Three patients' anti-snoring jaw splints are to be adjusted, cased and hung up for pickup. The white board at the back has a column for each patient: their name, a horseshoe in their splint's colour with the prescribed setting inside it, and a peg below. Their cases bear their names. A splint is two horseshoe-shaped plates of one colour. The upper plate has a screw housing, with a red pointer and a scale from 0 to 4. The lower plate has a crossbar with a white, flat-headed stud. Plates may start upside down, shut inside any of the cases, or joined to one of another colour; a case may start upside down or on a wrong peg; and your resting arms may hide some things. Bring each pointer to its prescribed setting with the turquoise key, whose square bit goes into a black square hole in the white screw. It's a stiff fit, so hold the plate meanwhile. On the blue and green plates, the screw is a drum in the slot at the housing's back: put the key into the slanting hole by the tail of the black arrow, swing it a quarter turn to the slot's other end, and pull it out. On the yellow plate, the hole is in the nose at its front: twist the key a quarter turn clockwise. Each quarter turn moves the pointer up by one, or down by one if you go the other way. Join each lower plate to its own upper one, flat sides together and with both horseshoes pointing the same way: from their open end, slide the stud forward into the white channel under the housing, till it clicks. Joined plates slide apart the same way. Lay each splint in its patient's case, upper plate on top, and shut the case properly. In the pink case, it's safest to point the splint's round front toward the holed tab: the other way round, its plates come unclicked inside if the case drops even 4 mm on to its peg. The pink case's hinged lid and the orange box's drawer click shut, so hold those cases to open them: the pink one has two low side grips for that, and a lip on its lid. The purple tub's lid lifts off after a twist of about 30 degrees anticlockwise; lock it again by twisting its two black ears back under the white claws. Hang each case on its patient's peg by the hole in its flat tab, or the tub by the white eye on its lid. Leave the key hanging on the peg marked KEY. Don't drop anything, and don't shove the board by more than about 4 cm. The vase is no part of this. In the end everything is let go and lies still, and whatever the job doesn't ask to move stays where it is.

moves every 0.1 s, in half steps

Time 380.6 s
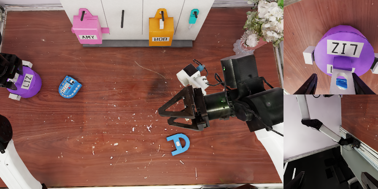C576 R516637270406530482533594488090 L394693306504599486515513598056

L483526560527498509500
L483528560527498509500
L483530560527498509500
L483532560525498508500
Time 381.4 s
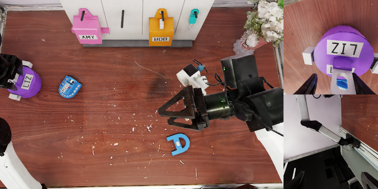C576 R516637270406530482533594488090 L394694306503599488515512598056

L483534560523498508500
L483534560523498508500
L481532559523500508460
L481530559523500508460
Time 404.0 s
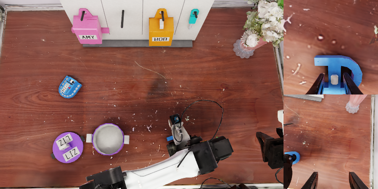C576 R588656264489578561598499519049 L534711256490597524595502532032

L503510505
L503508503
L501506502
L500506502
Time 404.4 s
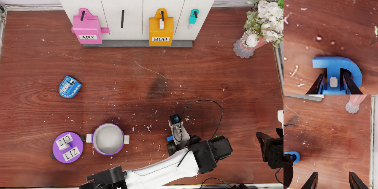C576 R588656264489578561598499519049 L534712256491597524595501532032

L500504502
hold
hold
L500502500500500500468
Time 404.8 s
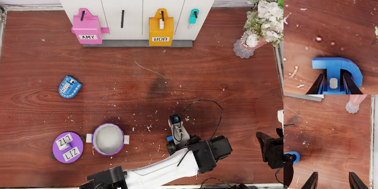C576 R588656264489578561598499519049 L534713256491597524595501532025

L500502500500500502468
L500502500500500502482
L500500500500500502482
L500500500500500502482
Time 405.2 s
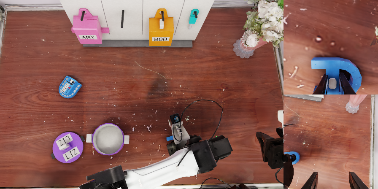C576 R588656264489578561598498519049 L534713256490597524595501532019

hold
hold
hold
hold
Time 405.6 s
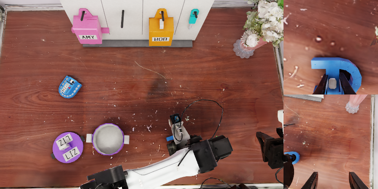C576 R588656264489578561598498519049 L534713256490597524595502532019

L500496500
L500488500
L500462500
L500436502499500498490
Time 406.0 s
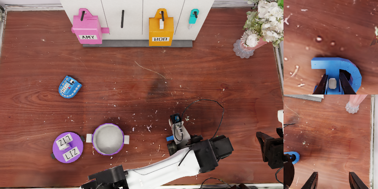C576 R588656264489578561598498519049 L534711256489597524595503532019

R485496509510502509540 L496402509492490482490
R470490519521504516540 L489380518484480467490
R431482542541508541522 L478356529468466440490
R400474561556510564500 L480328538458456415490
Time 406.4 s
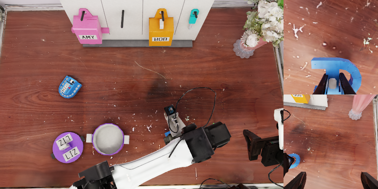C576 R581656267482569570598506520089 L531700262498599515590495543019

R381460579562504590500 L487314542452456395490
R380440591563498609500 L506314541454458383490
R385424580552484619500 L518320535455472377490
R381408554547468621500 L525320531458482374490
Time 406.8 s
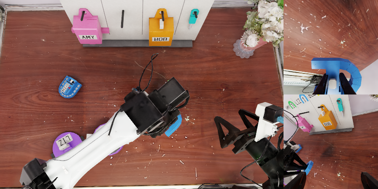C576 R561657276451535580583547530090 L522678273542591500566469569019

R378388516540452618500 L527310534466494374490
R373380488532436616500 L524296535476504374490
R377390479525434597500 L519286532487514379490
R384398477520438584500 L512284526496524386490
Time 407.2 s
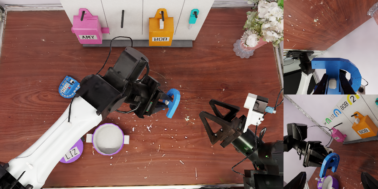C576 R544649279425500566544575550090 L522660284581559496538454580019

R412410480520456561500 L510312509503526406490
R446420486521476540500 L506338493509528426490
R484434490520494526500 L506376475509526447490
R503448495519504515500 L504400468510522461490
